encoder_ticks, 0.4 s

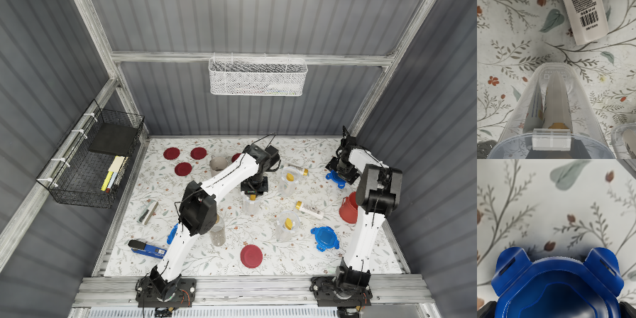R joints -13 128 98 -43 11 33, 473 -444 25, 22 -24 -95, -74 -67 0, 87. L joints -44 131 126 -86 0 -43, 313 -6 121, 0 0 -100, -4 -100 0, 25. Camera -125 66 893, 63 -2 -78, -1 -100 1
1902,3504,3160,1553,2174,2425,87,1544,3536,3487,1073,2049,1562,25

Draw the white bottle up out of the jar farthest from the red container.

1902,3504,3160,1554,2174,2425,96,1543,3512,3509,1036,2047,1562,13
